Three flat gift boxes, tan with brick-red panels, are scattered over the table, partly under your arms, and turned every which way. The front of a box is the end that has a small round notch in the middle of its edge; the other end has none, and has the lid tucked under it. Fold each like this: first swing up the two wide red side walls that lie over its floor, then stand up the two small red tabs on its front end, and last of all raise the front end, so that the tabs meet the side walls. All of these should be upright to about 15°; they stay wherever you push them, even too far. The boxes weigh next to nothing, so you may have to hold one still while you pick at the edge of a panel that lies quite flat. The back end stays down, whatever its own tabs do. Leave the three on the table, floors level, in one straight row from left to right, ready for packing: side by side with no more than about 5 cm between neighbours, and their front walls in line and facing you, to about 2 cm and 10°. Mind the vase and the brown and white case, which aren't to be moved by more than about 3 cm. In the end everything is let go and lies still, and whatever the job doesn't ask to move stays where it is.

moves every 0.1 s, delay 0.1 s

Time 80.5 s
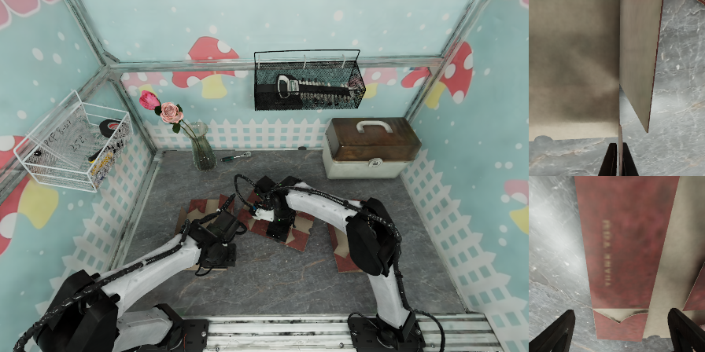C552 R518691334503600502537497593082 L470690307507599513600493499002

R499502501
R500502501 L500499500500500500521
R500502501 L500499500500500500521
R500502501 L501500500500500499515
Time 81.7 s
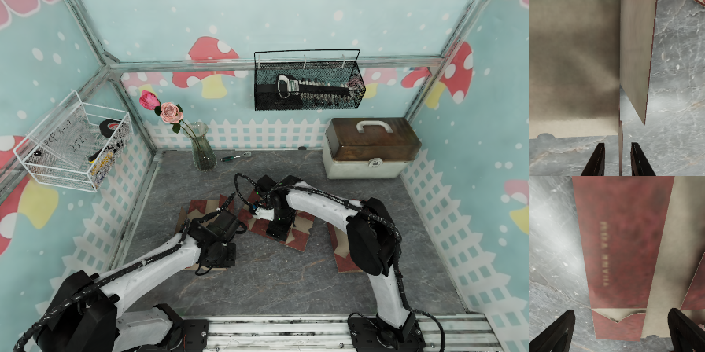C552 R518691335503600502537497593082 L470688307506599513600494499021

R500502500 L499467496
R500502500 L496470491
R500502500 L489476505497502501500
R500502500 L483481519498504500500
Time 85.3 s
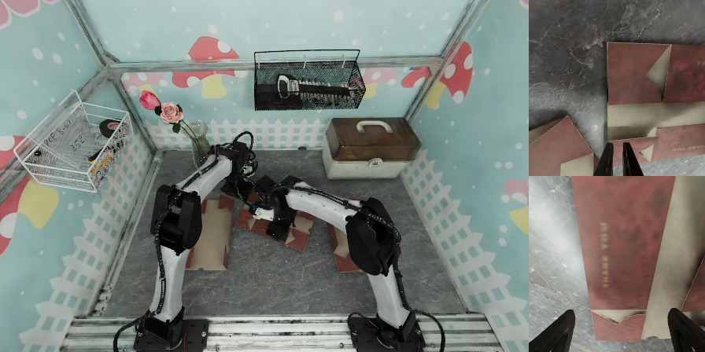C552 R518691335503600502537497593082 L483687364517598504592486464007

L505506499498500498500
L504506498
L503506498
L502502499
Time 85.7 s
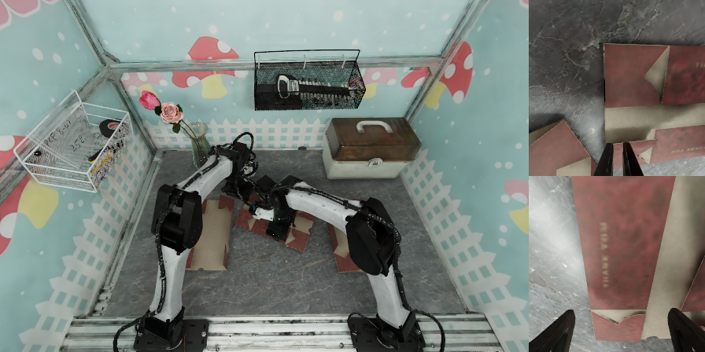C552 R518691335503600502537497593082 L484688364519598503592484464007

hold
hold
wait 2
R500505498500501500500 L502508499500501500500
R500509497499501501500 L504515498
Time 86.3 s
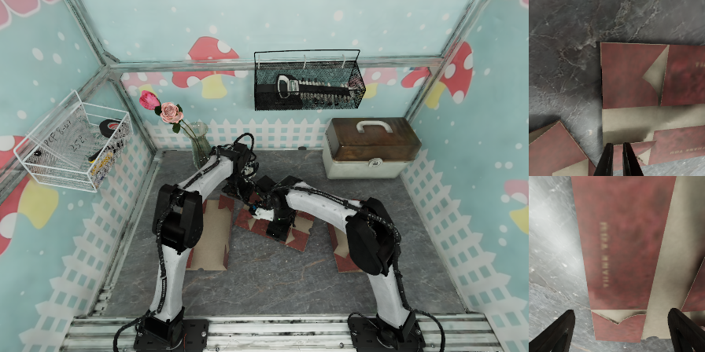C552 R518691335503600502537497593082 L484689364519598502592483464007

R500510497 L505518496500502500500
R498509499 L503521495
R496508501 L501520497
R496506502 L499516499
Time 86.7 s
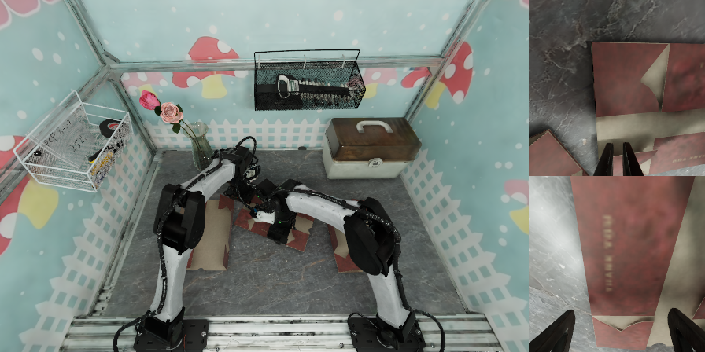C552 R519695334503600501537498593082 L486692363519598503591483462007

R497506502 L498514499
R497506501 L498513498
R498506501 L498512497
R498506501 L498513497
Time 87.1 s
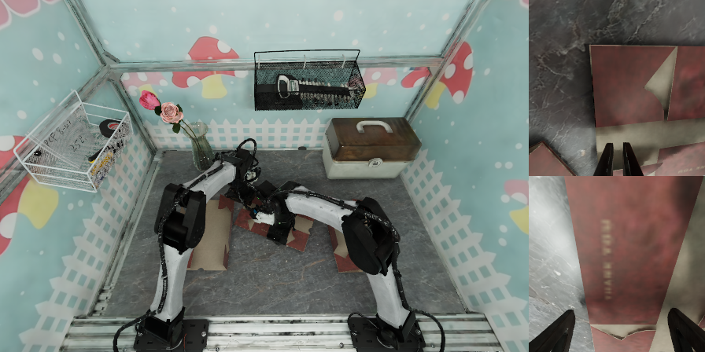C552 R518697334503600501537498593082 L486695364520598503591483462007

R498505501 L498512496
R498504501 L498512496
R498504501 L497510496
R498505501 L498508496
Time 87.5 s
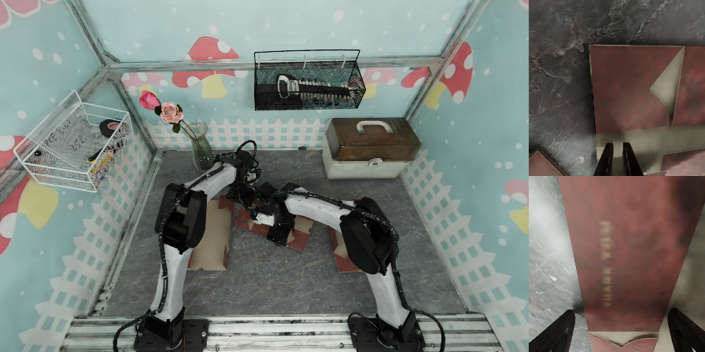C552 R518699334502600501537498593082 L486697364520598504591483462007

R499503500 L498507496
R499503500 L497507496
R499503500 L497507495
R499503500 L497507495
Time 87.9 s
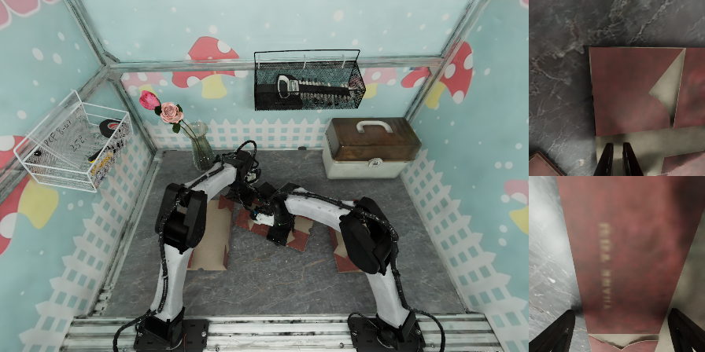C552 R518699334502600501537498593082 L486698364520598504591483462007

R499503500 L497506496
R499503500 L498503498
R499503500 L499502499
R499503500 L499502498
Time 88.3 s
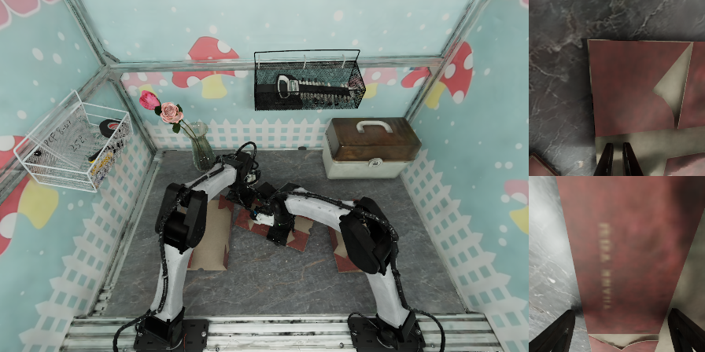C552 R518699334502600501537498593082 L486698363519598503591483462007

R500503499 L499502499
R500503499 L499502499
R500502499
R500502499
R500502499
R500502499
R500502499
R500502499
R500502500500501500494
R500502500500501500494
R500502499499501500491
R499502499499500500494
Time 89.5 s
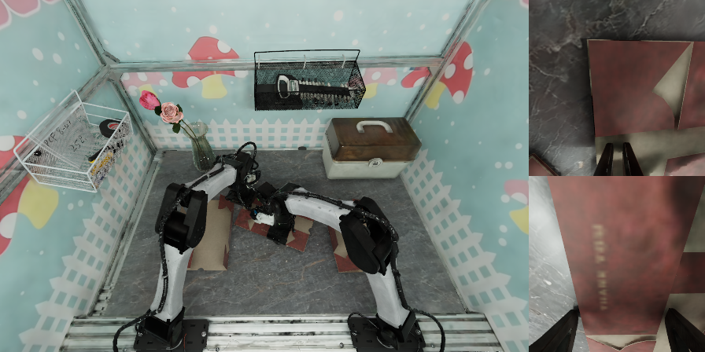C552 R518699335503600503538497592074 L486699363520598503591483462007

R498502498
R499502497
R499502498
R500501498
R500501498498500500494
R500502498498500500494
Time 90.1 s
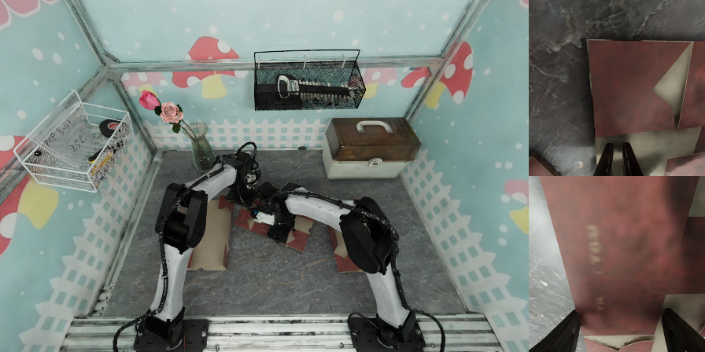C552 R518699335502600503539497592071 L486699363520598503591483462007

R500502498498500500495
R499502498
R499502498
R499502498
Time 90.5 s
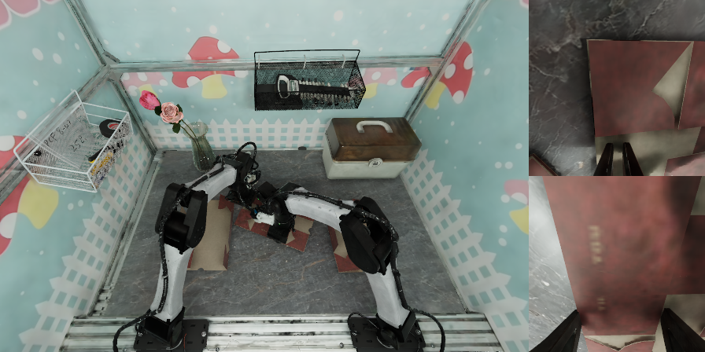C552 R518699335503600502538497592069 L486699363520598503591483462007

R500502498499500500507
R499501498
R500502498
R500502498
R500500499502500499500
R500499498505500498500
R501497499508500496500
R501496499512500495500
R501494499515500493500
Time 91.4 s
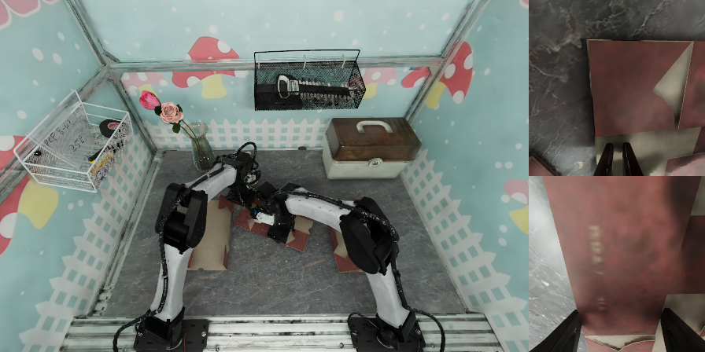C552 R518699335503600505538494592069 L486699363520598503591483462007

R501493499517500492500
R501493499518500492500
R501493498518500492500
R501494499514500493500
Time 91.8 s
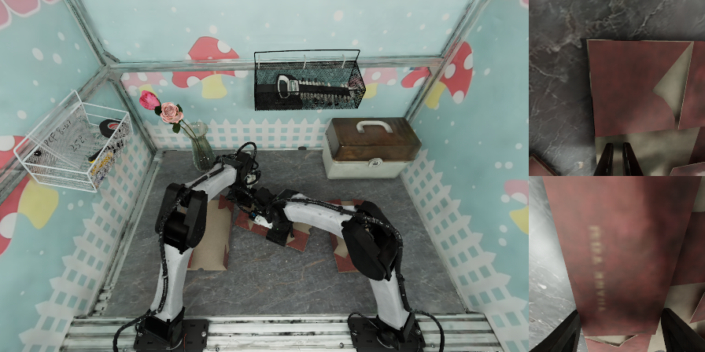C552 R518698335508598517538481591070 L486699363520598503591483462007

R501495499510500495500
R501496499506500497500
R501497499505500498500
R501497499505500498500
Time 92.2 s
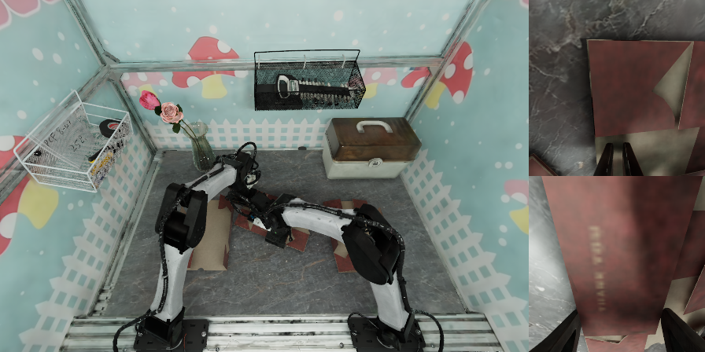C552 R518697335511597523537475589070 L486699363520598503591483462007

R501497499505500498500
R501497499505500498500
R501497499504500498500
R501497499504500498500
R501497499504500498500
R501497499504500498500
R501497499504500498500
R501497499504500498500
R501497499504500498514
R501497499504500498510
R500500500500500500505 L500500500
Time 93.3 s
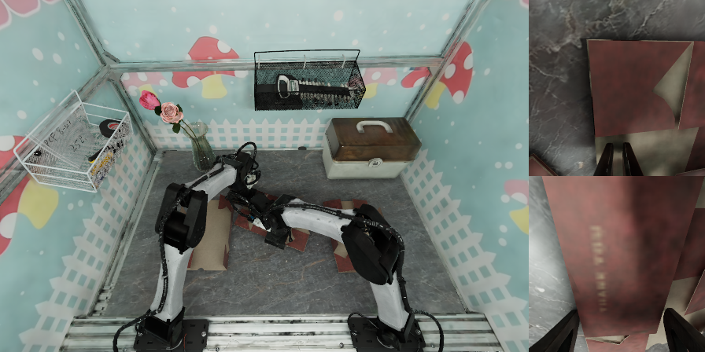C552 R518697335512597523538474589081 L486699363520598503591483462007

R500500500
hold
hold
hold
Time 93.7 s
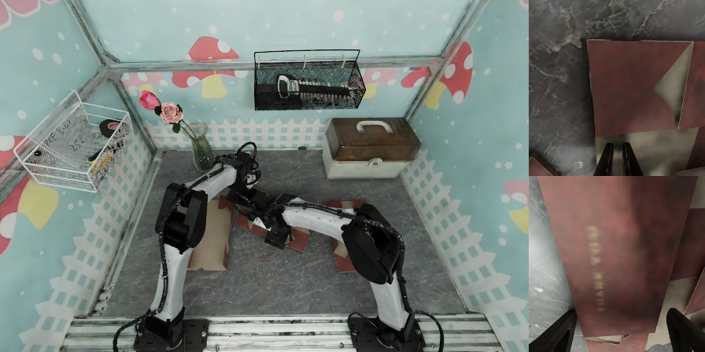C552 R518697335511597522538475589080 L486699363520598503591483462007

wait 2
R499496499
R499492497
R499486497 L500489500
R499480497 L500478500
R501475501501499500482 L491466498503499503509
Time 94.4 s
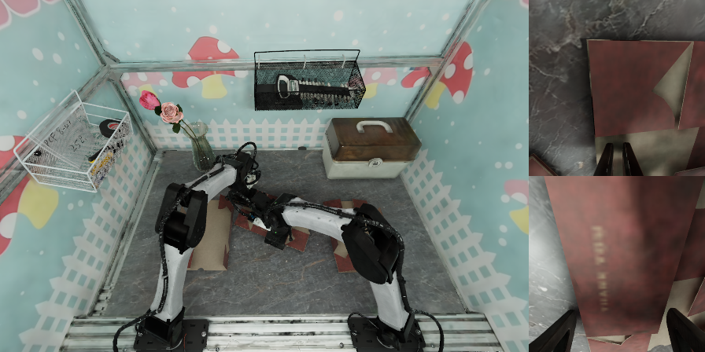C552 R518698334510597520538478590080 L486699363519598502591483462007

R502470507500500501482 L483454497506497506509
R503466513500500502491 L477443499510496508505
R505468519500499502482 L471435494513495510509
R510473523500499502482 L467430492516495510509
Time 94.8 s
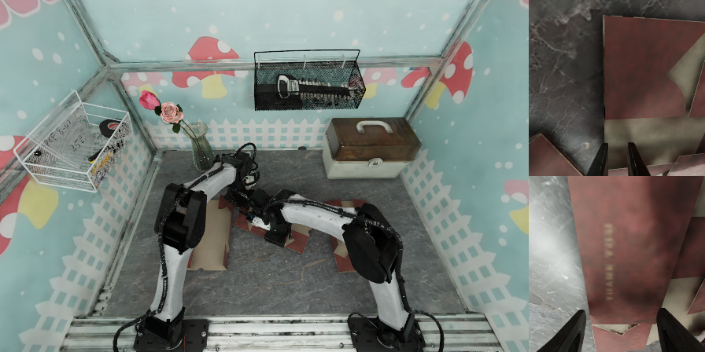C552 R517694333508599513538485591058 L482696360513599500592488463017

R513477523499498501490 L464432489517494510505
R513481522499498501481 L463440487517493510510
R511481522499497501482 L462448484517493510510
R510482522499497502491 L462452481517493510505
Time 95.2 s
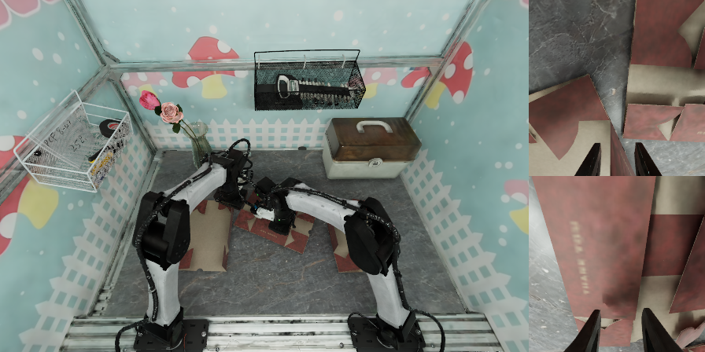C552 R520693338505600505539494592027 L472684352500600508594502465033

R510484523499497502482 L463456481519493510509
R511486522499497502482 L465458482520493510509
R511488521499497501492 L466461481521493510505
R508490516501497500500 L468466480521493510509
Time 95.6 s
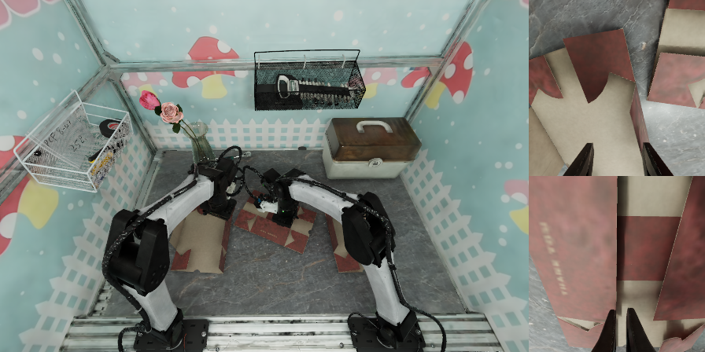C552 R522695343502600497539502592008 L461680340488598514594516469041

R506491511504497500500 L470471478521493510509
R504492508505497499500 L472473478521493510505
R504493508506498499500 L474477478521493510510
R503495510507498499500 L475480478522493509510
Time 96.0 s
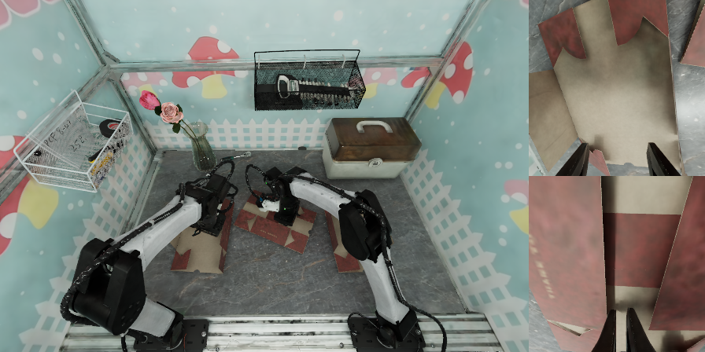C552 R523696344501600494538505592008 L453679330478595521592527474052

R504497510507499499500 L476483477522492509505
R503496510507499499500 L478486476522492509500
R503494511508499499500 L480489477522492509500
R503494511508499499500 L482491479521492509500
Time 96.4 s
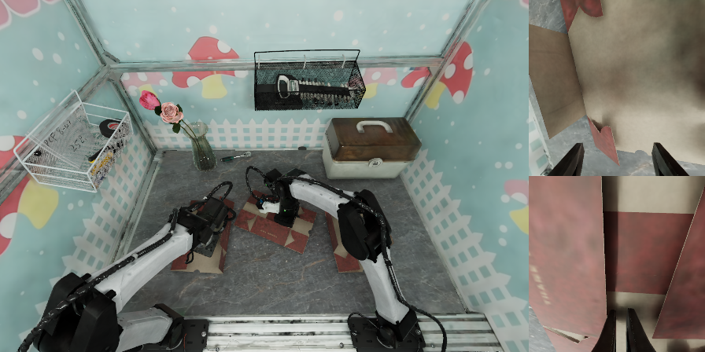C552 R523698343501600494538506592008 L446681317466590529589540479059

R503495511507499499500 L486487490519492506500
R503495511507499499500 L489488494519492504500
R503496510507499499500 L491489495518492503500
R503497510507499499500 L491491492517494503500
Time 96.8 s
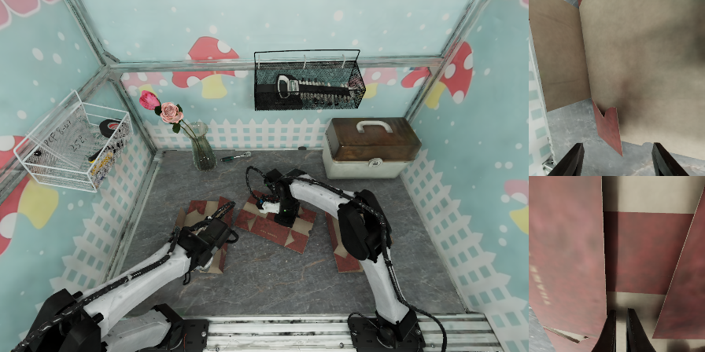C552 R523698343501600494538505592008 L443684309458584534586549485059

R503497510507499499500 L493490494516494502500
R503498510507499498500 L493488497515494502500
R503498510507499498500 L494488499514494501500
R504498510507499498500 L495488499513495500500
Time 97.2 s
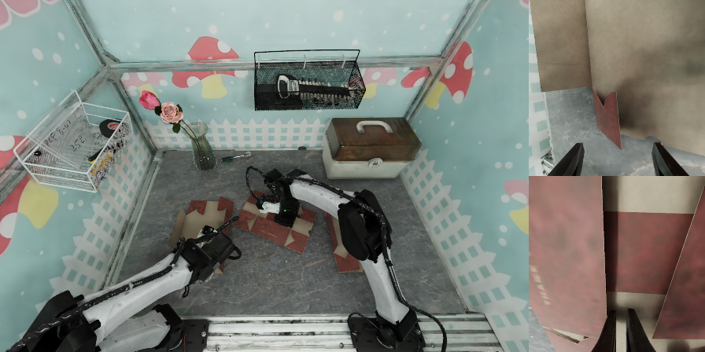C552 R523698343501600494538505592008 L442687305453580538583554489059

R504498511507499498500 L495488499513496500500
R504499510507499498500 L495488499512496500500
R504501510507499498500 L496487502512497499500
R504503510507499498500 L497486505511497499500
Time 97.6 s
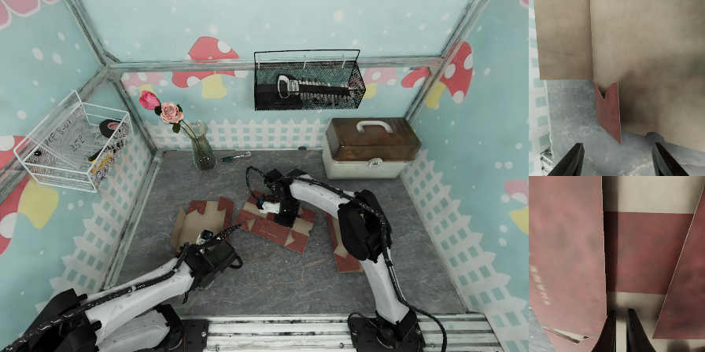C552 R523698343501600494538505592008 L441688302450577539582556492059

R504503510507499498500 L498485507510498498500
R504502510506499498500 L498484507510498498500
R504502510506499498500 L498485507509498498500
R503502510506499498500 L499485507509498498500
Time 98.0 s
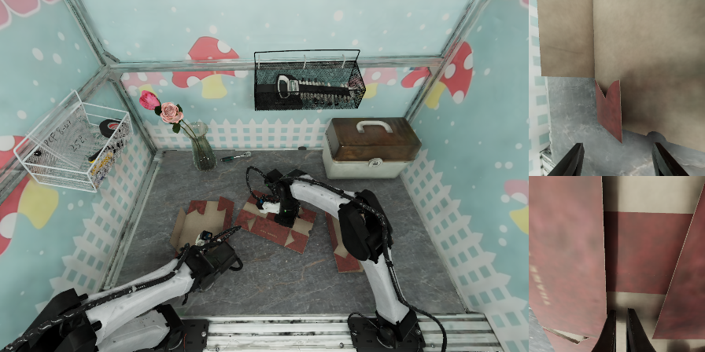C552 R523698343500600494538505592008 L440688302450577540582557494059

R503502510506499498500 L499487506508499499500
R504502510506499498500 L500490505505499499500
R504502510506499498500 L501493504503500499500
R503502510506499498500 L502496503
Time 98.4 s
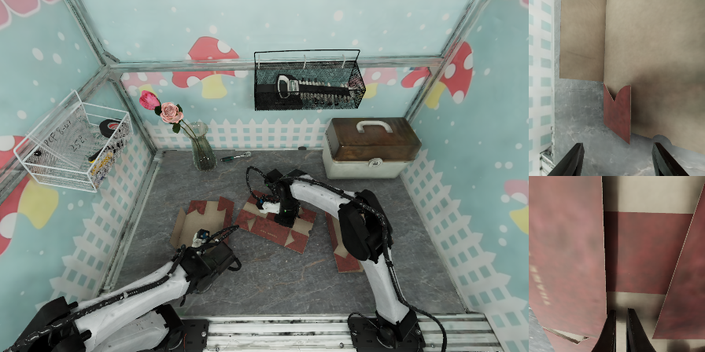C552 R523698343500600494538505592008 L440685303450574544582557499059

R503502510506499498500 L503497503
R504502510506499498500 L502499502
R503502510506499498500 L502499501
R503502510506499498500
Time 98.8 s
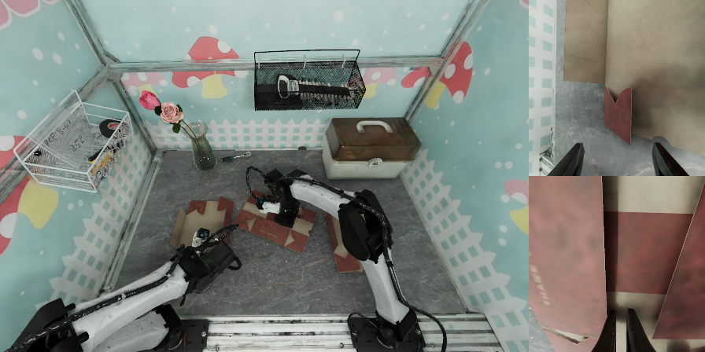C552 R523698343500600494538505592008 L440684303450574545583556500059

R503502510506499498500
R503502510506499498500
R503502510506499498500
R504502510506499498500
R504502510506500498512 L495503500496500500500
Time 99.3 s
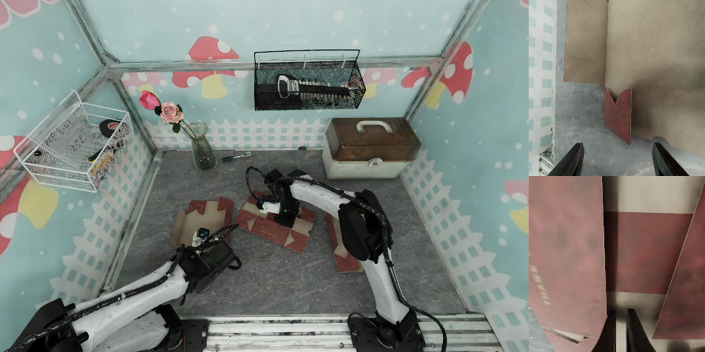C552 R523698343500600494538505592008 L440684304450574545583556500059

R504502509506501498512 L489506500493500500500
R504502507506501498520 L485517500494500500500
R505502506505502497514 L485527500496502499500
R500500500500500500508 L500500500500500500500
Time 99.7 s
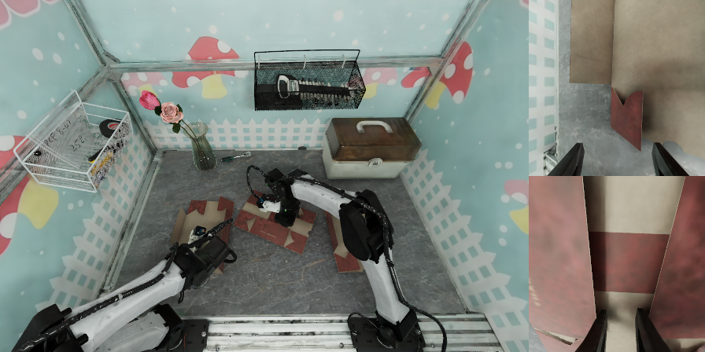C552 R523698345499600497539503592027 L436685304448575542582557499059

R500500500 L500500500500500500500
L504495503
L496504498
L496505497
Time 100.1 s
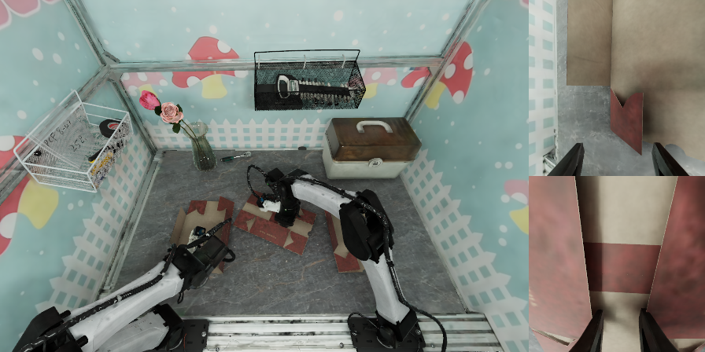C552 R523698345499600497539503592031 L436685305449575543582557498059

L496505497
L496505497
R500499500502502498500 L496505497
R500499499503503497500 L497505497
R500496500503503497500 L495516495497500500500
R500493499503502497500 L493526494496501499500
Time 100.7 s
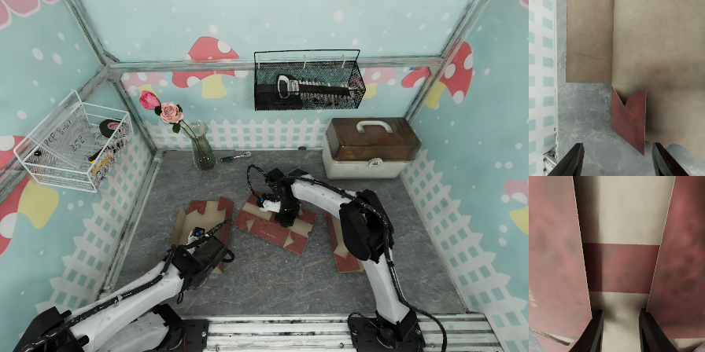C552 R523698345499600497540503592031 L435686304448575542582557499059

R501489499503501497500 L490529496497501499500
R501485499503500497500 L492525500498502498500
R500481499503500497508 L500514506500503497500
R500478498503500497508 L505507507501503497500
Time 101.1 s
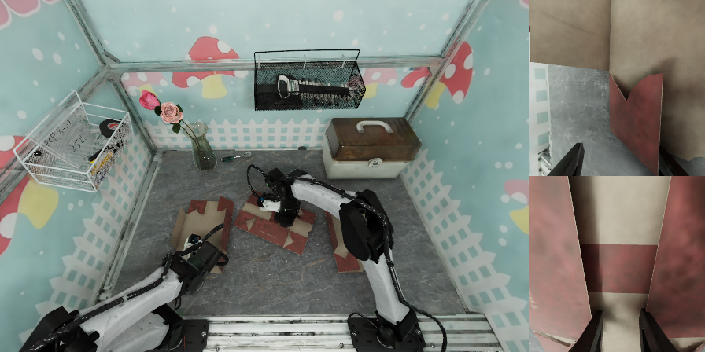C552 R523698345499600497542503591031 L430694301446575538581559498059

R500474498503500498514 L505502506501503497500
R500474498503500498513 L503501505501502496500
R500474498503500498520 L502498503500501496500
R501481499503500497514 L502494502500502497500
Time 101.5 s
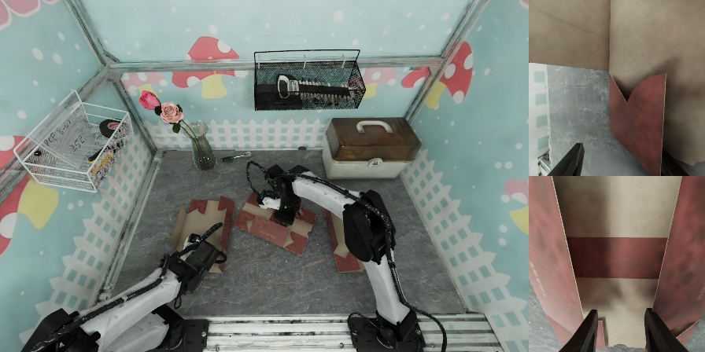C552 R522693345499600497542503591044 L429694302446575539581559497059

R500485497499499499519 L502492501499502495487
R500485496496500501512 L500491501499502494487
R499479496494500503514 L498491502498502488481
R497475496494500504509 L498491503498503482488
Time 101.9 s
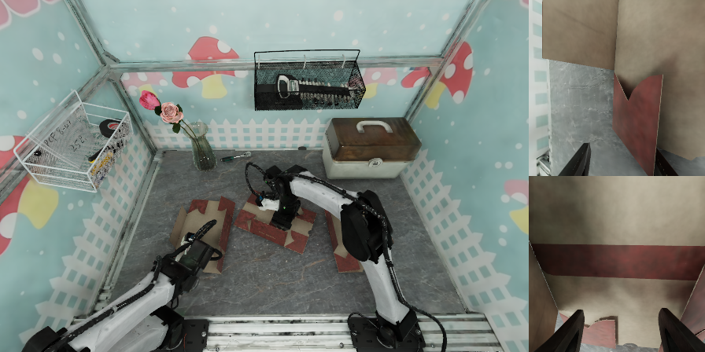C552 R521694342499599490542510590069 L427692302449577539583555500041

R497475493496499503518 L499492503498504477484
R499477490499499502513 L502493505498507475490
R498478486501499500510 L505495507498510474491
R497478484 L507494509499512473495
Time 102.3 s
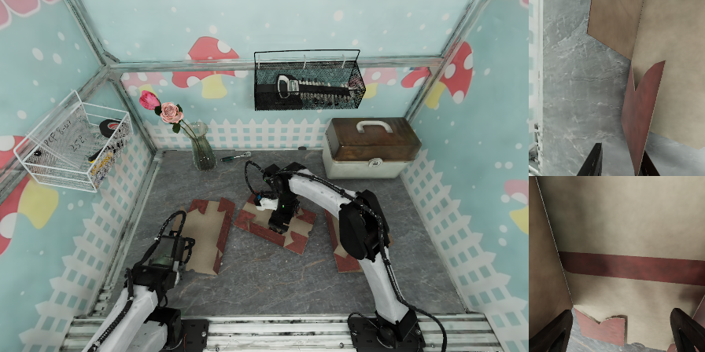C552 R519692340496599484542516589087 L422691301461585535592539506025

R496475487504500500500 L511495511501514473493
R495471490506500501500 L513494513503514473495
R496467498507500503500 L516494513504514479494
R498466503508500503500 L517492514505513486500
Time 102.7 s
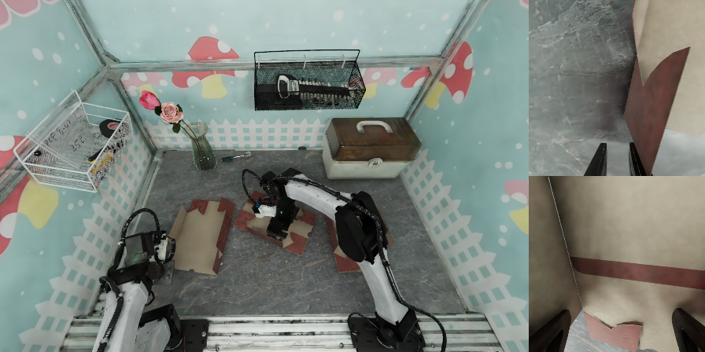C552 R519695334499598480541519589089 L419692300482593531598517505017

R498467505508500503500 L516490514506511492500
R499468505508500503500 L511489513506508495500
R499468505508500503500 L508489512506506497500
R499468505508500503500 L507490512506505497500
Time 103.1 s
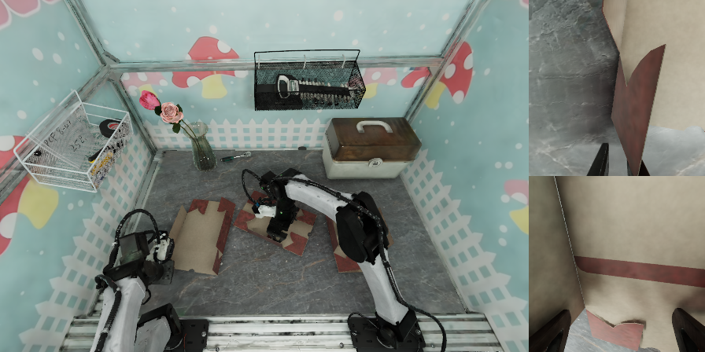C552 R518694334498598480542519589089 L422692300491594532600510499014

R501462509512500500491 L505492510505504498500
R504462511515500497491 L503494507503502499500
R508471517515500500485 L502496505502501500485
R513481523515501504490 L500498503501500500485
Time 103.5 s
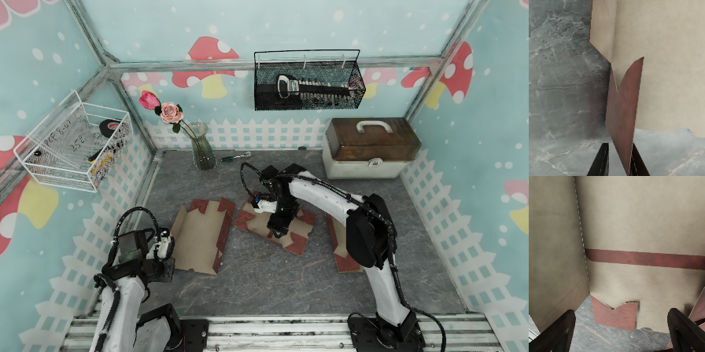C552 R518685335496599489541511591079 L423690302495593535600507496009

R516488528515501508486
R516492533515501511491
R509493530513500509495 L499495503493499501500
R501494523510499507500 L499490506485499501500
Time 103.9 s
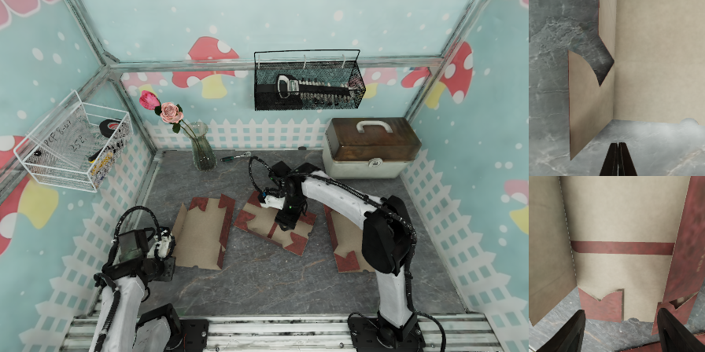C552 R523682339491600499543505590063 L424690303495593536600507495000

R496495515507498504500 L498487509478499502500
R496496509505498503500 L497493504473497503500
R498496507504498502500 L497497497471496503500
R498496506503499502500 L497496494471496504500
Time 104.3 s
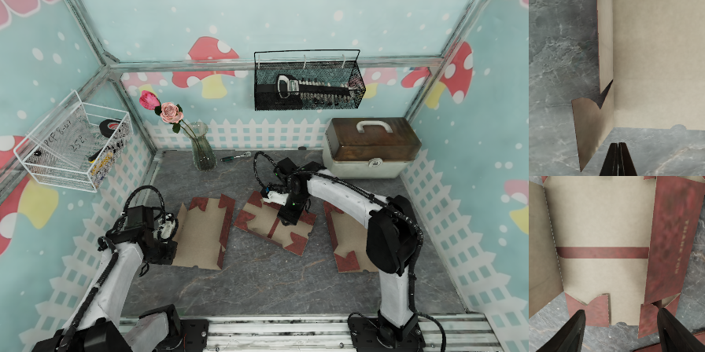C552 R523682343487599504543501590063 L424684311496599517599506490000

R499496505503499501500 L496499490478496504500
R499496503 L497500488478496504500
R500497502 L497500485478497503500
R501499501 L498499490477498503500
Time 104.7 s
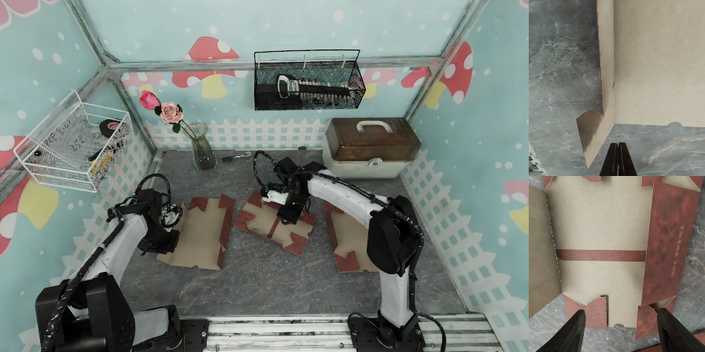C552 R523681344486599506542500591063 L424683313494600502599506491000

L497500489483498503500
R501502500 L498500486483498503500
L498499486481498503500
L498499490479499503500
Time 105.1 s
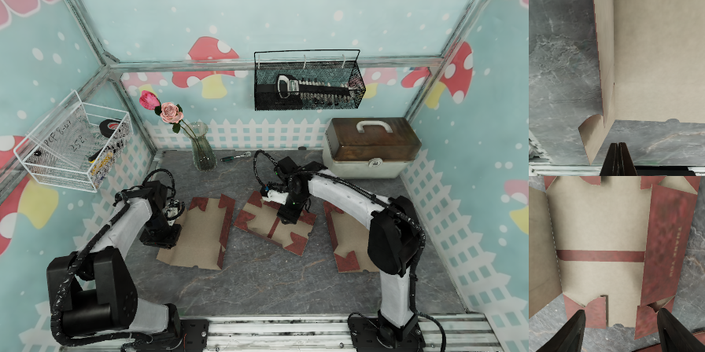C552 R523681344486599507541500591063 L424682315494599490599505491000

L497500490480499503500
L497500485484499503500
L497499482487499503500
L497499481490499503500
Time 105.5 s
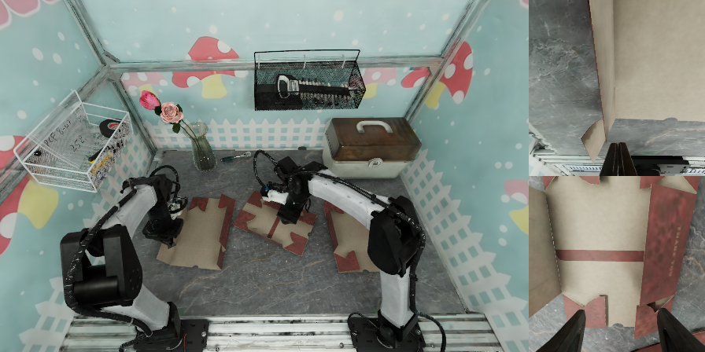C552 R523681344486599507541500591063 L424682317494598479599505491000

L497500483491499503500
L497500485491499503500
L497501485492500503500
L498501487493500502500
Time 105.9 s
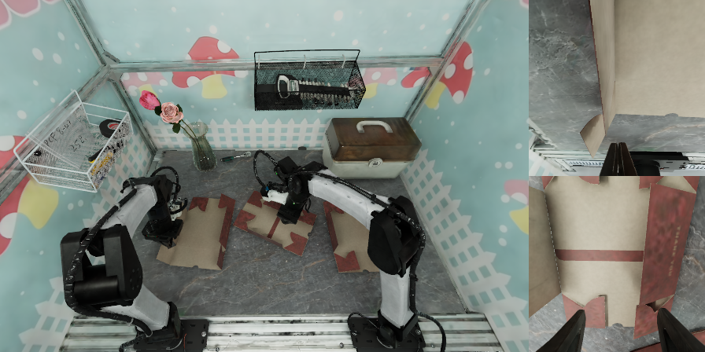C552 R523681344486599507542499591063 L424682316493597476599505491000

L498501491495500501500
L499501494497500501500
L500502496
L500501498
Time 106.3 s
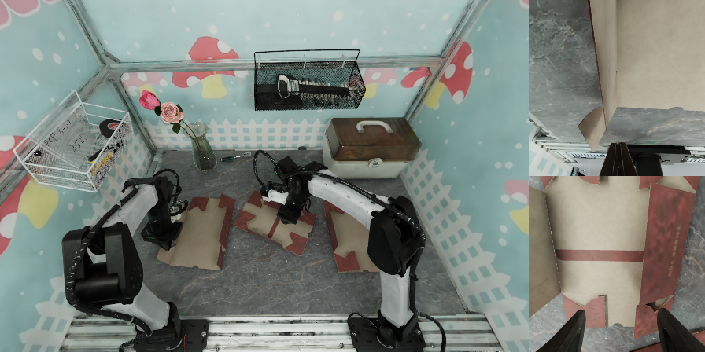C552 R523681344486599507542499591063 L424682313491596472599507491000

hold
hold
L501501499
hold
hold
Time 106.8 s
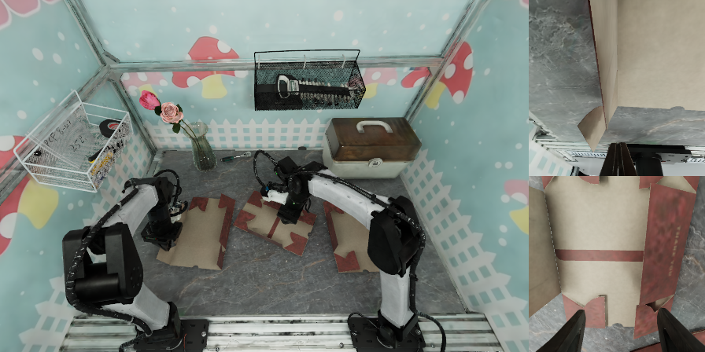C552 R523681344486599507542499591063 L424682313491595471599507491000

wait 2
R502502504507500497500 L500488500
R503504508514500494500 L500476500
R503505510519500493500 L514474506503500499514
R502499512523500493500 L528475512507500498512
